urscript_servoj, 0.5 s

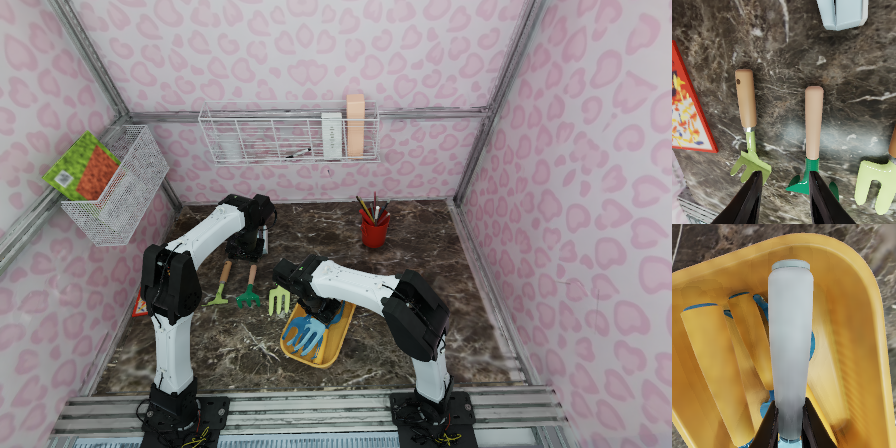R joints 56 108 84 -67 12 94, 220 -41 85, 16 -13 -98, -62 -78 0, 18. L joints -22 121 107 -81 -18 -22, 382 210 112, 5 30 -95, 0 -95 -30, 33. Camera -152 -79 873, 66 0 -75, -2 -100 -2
servoj([0.9806, 1.8786, 1.4589, -1.1688, 0.2065, 1.6455]) # right
rq_move(208) # right
servoj([-0.3790, 2.1053, 1.8728, -1.4071, -0.3123, -0.3766]) # left
rq_move(168) # left

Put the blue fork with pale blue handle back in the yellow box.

servoj([0.9888, 1.9103, 1.3930, -1.0965, 0.2254, 1.6544]) # right
rq_move(255) # right
rq_move(166) # left
